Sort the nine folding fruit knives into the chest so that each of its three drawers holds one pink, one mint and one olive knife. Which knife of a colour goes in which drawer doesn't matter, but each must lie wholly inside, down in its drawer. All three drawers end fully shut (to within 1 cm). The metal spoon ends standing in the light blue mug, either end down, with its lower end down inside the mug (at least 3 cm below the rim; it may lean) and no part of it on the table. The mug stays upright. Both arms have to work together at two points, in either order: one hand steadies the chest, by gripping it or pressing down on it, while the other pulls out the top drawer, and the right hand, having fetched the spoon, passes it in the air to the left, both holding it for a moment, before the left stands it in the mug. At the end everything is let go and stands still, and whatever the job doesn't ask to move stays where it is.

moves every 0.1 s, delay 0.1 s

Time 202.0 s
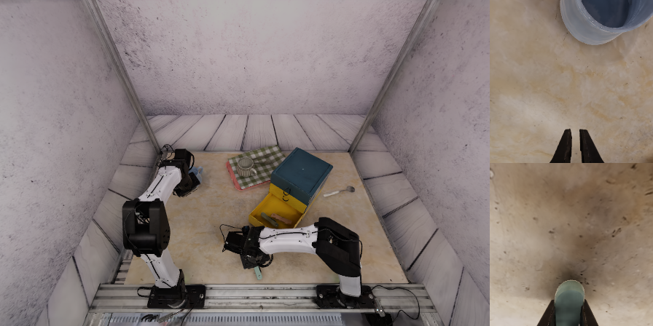C549 R515720312501600509595496530022 L444696379499597524579486559006

R493446500500499507490
R499468498499499503490
R504485497
R505492496
R503494497
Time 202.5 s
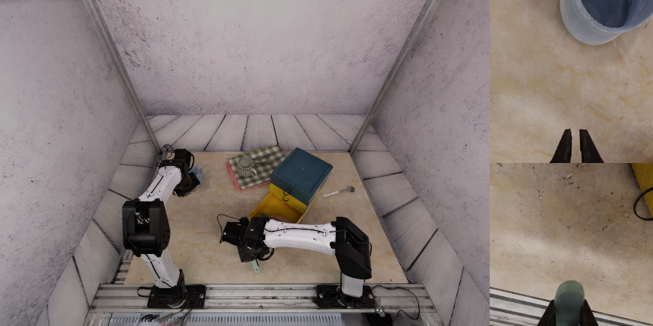C549 R512706313497599510595500530022 L444696379500597524579486559006

R501494497498499502490
R499494498499499503490
R499494498499499503490
R499494499
R500496499
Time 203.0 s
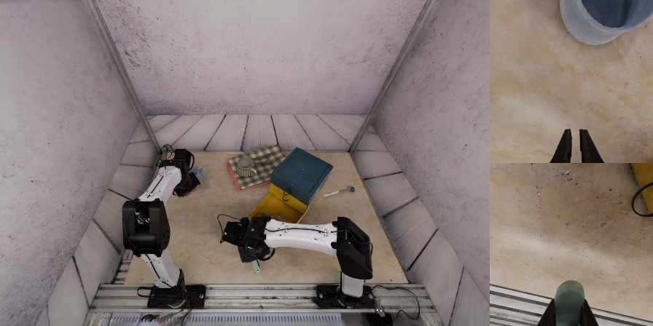C549 R512705312496600509595501530022 L444696379500597524579486559006

hold
hold
R501502500
R501502500
R501502500
R501502500
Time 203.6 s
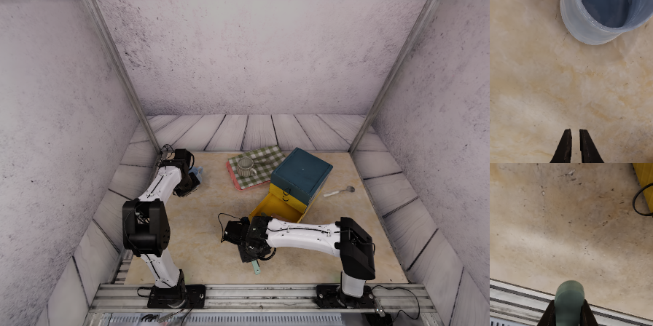C549 R512704312495599509595502531022 L444696379500597524579486559006

hold
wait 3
R504489511495485502490
R508477522489470504490
R516470552495460503490
R520466574503456502490
